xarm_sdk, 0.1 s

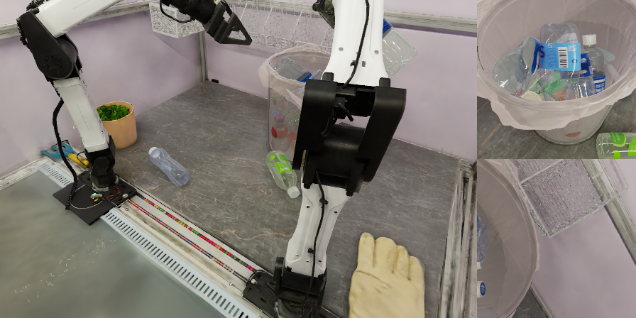R 409 -168 450, 88 24 -41, 47 -50 72, 27. L 333 57 394, 67 -51 -54, -64 -77 -7, 91. Camera -255 -355 577, 63 45 -63, 58 -82 0
right.set_servo_cartesian([409.1, -168.0, 450.3, 119.7, -33.5, 87.6])
right.set_gripper_position(245)
left.set_servo_cartesian([332.9, 57.2, 393.5, -172.3, -56.7, -46.2])
left.set_gripper_position(839)

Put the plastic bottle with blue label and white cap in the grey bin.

right.set_servo_cartesian([436.5, -161.7, 471.7, 114.0, -34.3, 91.8])
right.set_gripper_position(0)
left.set_servo_cartesian([317.8, 69.1, 370.0, -168.3, -51.0, -53.9])
left.set_gripper_position(850)
